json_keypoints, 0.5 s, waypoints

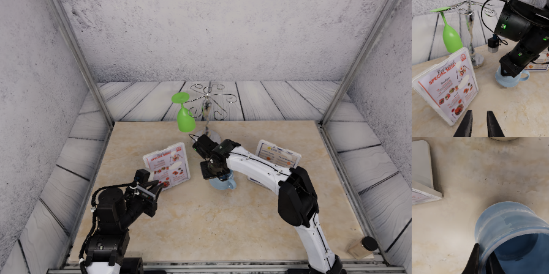R 369 40 107, 33 8 -94, 25 -97 0, 8. L 239 223 242, 83 -48 -29, -50 -86 1, 15. Camera -131 73 903, 66 -1 -75, -1 -100 0
{"right": {"points": [330.2, 29.9, 219.9, 365.9, 53.4, 106.9, 372.9, 26.0, 106.9]}, "left": {"points": [139.6, 281.2, 276.8, 229.8, 207.9, 241.9, 247.6, 238.6, 241.6]}}

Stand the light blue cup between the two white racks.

{"right": {"points": [343.8, 32.1, 197.3, 375.6, 49.2, 82.4, 380.6, 29.9, 82.7]}, "left": {"points": [139.1, 280.8, 277.0, 229.4, 207.8, 242.0, 247.1, 238.4, 241.6]}}
